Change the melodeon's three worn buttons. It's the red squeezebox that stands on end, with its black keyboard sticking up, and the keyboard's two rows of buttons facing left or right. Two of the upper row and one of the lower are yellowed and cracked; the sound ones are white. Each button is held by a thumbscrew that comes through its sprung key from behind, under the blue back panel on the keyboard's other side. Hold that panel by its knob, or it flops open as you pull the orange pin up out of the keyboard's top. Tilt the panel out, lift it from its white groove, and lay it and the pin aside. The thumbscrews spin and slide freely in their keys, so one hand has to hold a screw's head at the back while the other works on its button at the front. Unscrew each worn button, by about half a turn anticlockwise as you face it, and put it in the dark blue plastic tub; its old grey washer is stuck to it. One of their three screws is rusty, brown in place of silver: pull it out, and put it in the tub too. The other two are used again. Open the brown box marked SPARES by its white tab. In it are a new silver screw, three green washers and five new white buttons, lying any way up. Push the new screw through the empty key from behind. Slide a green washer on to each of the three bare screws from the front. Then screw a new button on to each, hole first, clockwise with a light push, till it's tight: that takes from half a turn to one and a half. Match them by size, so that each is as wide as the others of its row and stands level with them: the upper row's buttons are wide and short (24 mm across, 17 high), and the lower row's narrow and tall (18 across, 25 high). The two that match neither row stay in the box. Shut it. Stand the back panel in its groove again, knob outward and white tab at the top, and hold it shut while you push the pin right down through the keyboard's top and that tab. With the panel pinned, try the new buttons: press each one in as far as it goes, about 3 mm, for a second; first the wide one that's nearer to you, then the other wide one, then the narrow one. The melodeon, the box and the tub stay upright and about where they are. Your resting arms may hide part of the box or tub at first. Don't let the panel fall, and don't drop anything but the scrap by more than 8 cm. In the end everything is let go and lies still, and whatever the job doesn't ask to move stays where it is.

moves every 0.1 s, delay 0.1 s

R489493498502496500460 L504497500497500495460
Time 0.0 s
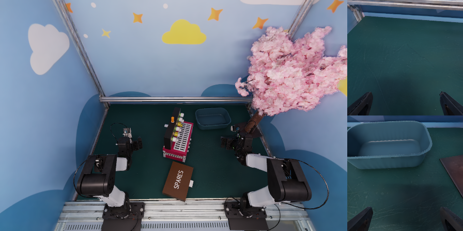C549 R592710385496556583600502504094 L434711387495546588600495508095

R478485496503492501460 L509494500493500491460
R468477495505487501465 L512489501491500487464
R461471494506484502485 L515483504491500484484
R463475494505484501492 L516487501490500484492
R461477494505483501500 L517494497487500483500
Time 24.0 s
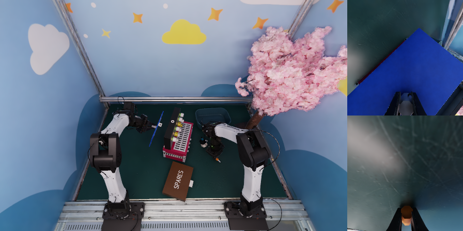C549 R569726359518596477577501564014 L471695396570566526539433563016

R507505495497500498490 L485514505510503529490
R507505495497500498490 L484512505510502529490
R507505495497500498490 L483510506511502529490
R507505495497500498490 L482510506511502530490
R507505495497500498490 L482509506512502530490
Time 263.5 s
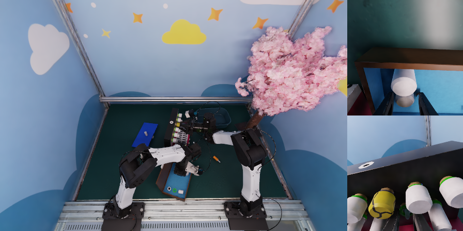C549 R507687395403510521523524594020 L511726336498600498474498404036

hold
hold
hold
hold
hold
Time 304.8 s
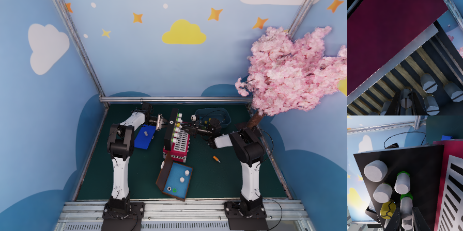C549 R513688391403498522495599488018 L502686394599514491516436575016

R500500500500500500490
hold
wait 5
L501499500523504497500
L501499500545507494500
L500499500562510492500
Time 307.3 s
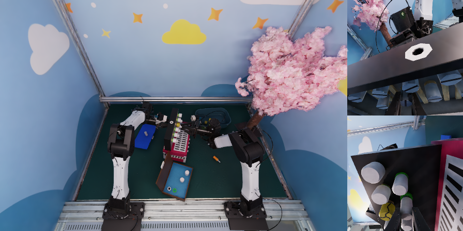C549 R512689391403498522495599488018 L502685393597518487479551416015

R498498500 L497504504518502495500
R498499500 L497504504509501496500
R500500500 L500500500500500500500
L500500500500500500500
hold
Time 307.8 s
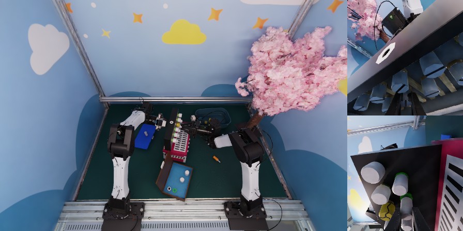C549 R512689391403498522495599488018 L502685393597518487478562425015

hold
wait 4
L500500501500500500514
L500500501500500500513
L499500501499499500509
L495501503
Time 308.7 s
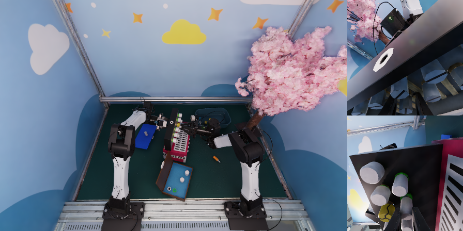C549 R512688391403498522495599488018 L503685392597518486477563426027

L495501503
L495501502
L495501502476495503500
L496502502453491506500
L496502503435488508500
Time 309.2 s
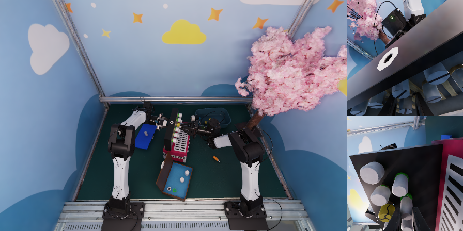C549 R512688391403498523495599488018 L503685392597518486478551417027

L496502503426487509500
L496501503421486509500
L497501502418486509500
L497501503417485509500
L498500503416485509500
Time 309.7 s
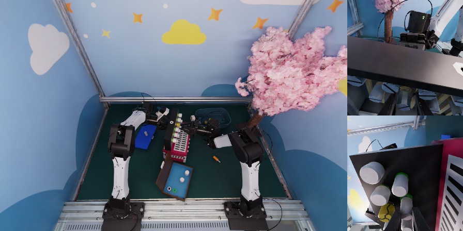C549 R512688391403498523495599488018 L503685393597518486494464407028

L498500503416485508500
L498499502417485508500
L498500502417486508500
L498500502417486508500
L497501504417485508500
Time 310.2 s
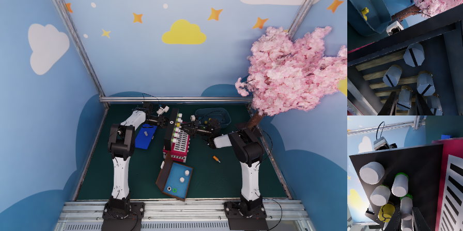C549 R512688391403498523495599488018 L503685393598517487512405470028

L496502505417485509500
L497499505417485507500
L497498505418485506500
L496500505440489504500
L496502505461492502500
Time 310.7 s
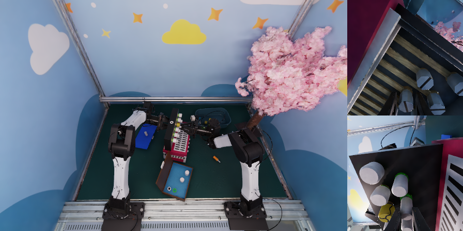C549 R512688391403498523495599488018 L503685393598517489520429567028

L496502505479496500500
L496503504488497499500
L496503503493498499482
L496503503495499499482
L496503503497499499490
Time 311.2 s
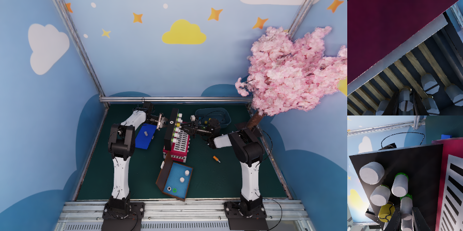C549 R512688391403498523495599488018 L503685393598517490518442580016

L496503503499499499494
L497503504500499499494
L497503503500500499494
L498503502500500499504
L499502502
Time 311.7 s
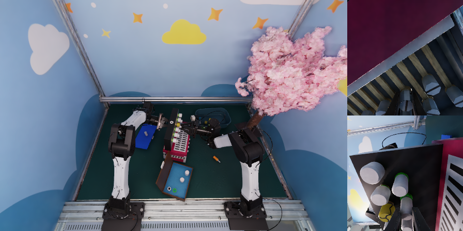C549 R512688391403498522495599488018 L503685393598514489517444581016

L499502502
L499502501
L499502501
L499502501
L499502501
L499502501
R500500501 L499502501523503499500
R500499501 L499503502545506496500
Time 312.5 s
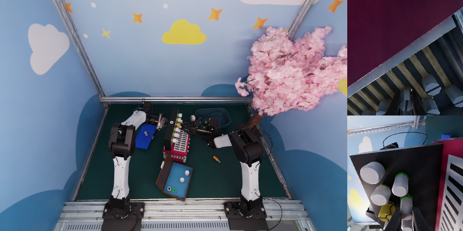C549 R512688391403498522495599488018 L503685393598514489518440578016

R499499501 L500503502563509494500
R497498502 L500503502573511493500
R496498502 L500503502579512492500
R495498503 L500503503582512491500
R495498503 L500503503583512491500
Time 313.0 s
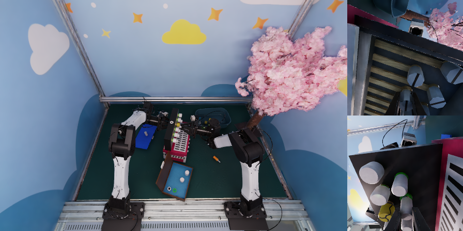C549 R512689391402498522495599487018 L503685393598513487515402511016

R495498502 L500503503584512491500
R495498502 L500503503586512491490
R494498502 L501503503587512491490
R494498502 L501503504588512492504
R494499501 L502502504588512492500
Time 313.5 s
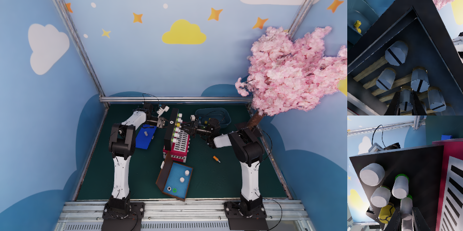C549 R511688391403498522495599488018 L503686393598513485498433426016

R494499501 L502502503588512492500
R494499500 L502501503588512492490
R494499500 L502501503587513492490
R494499500 L502501502587513492504
R494500500 L502501501563509495500
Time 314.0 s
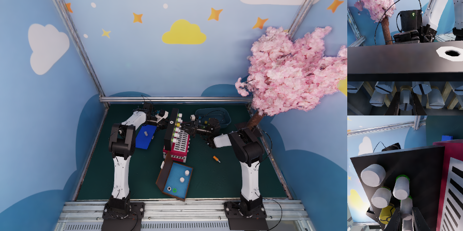C549 R511688391403498522495599488018 L503686393598515485482528406016

R495500500 L502501501540506497500
R496500500 L503501501521503500500
R498500499 L503501501511501501500
R500500500 L500500500500500500500
L500500500500500500500
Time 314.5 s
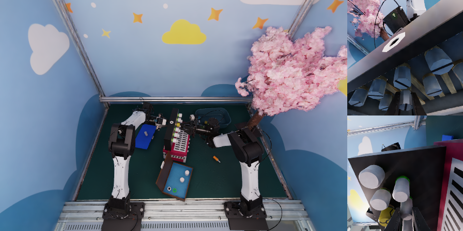C549 R511688392403498522495599488018 L503686394598516486480555419016

hold
hold
hold
hold
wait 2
L500500500499500500514
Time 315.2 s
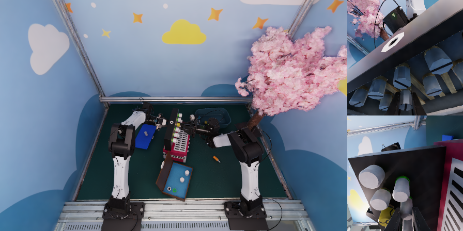C549 R511688392403498522495599488018 L503686394598516486480556420016

L500500500499500500509
L500500500499500500505
hold
hold
hold
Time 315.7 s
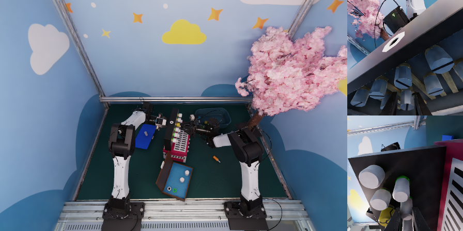C549 R511688392403498522495599488018 L503686394598516487480557421025

hold
L500501499475497503500
L500501498452493506500
L500501498434491508500
L500501498424489509500
L500501498420488510500
L500501498417488510500
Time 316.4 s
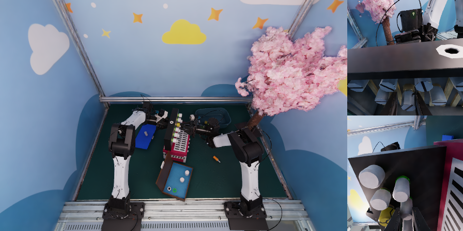C549 R511688392403498522495599488018 L503686394598515486487491401025

L500501497417488510500
L500501498417488510500
L500501498417488510500
L500500498417488510500
L500500498417488510500
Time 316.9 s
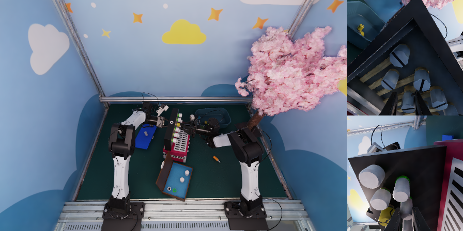C549 R511688392403498522495599488018 L503686394598513487504417445025

L500501498416488510500
L500500498416488510500
L500500499416488510500
L500500499439491507500
L500500499463494504500
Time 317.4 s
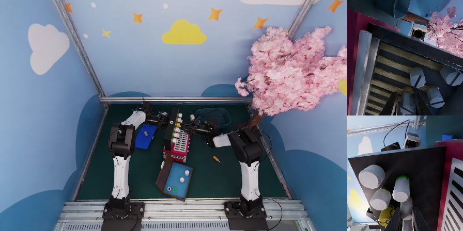C549 R511688392403498522495599488018 L503686394598513489517410540025

L500500499481497502500
L500501498491499501500
L500500498496500500485
L500500499498500500485
L500499499499500500492
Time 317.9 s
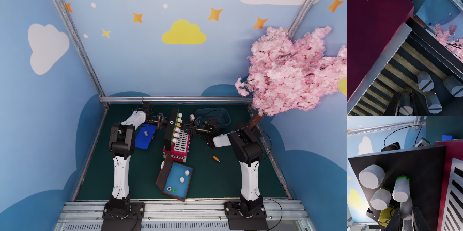C549 R511688392403498522495599488018 L503686394599513489517422561017

L500499499500500500494
L500500499500500500494
L500500499500500500494
hold
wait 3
L500500499521503497490
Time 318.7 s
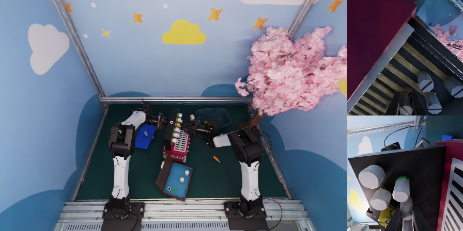C549 R511688392403498522495599488018 L503686394599513489517423562016

L500500499541506495490
R501500500 L500500499558508493504
L500500499567509493500
R502500500 L500501498572510492500
R502500500 L500501498574510493490
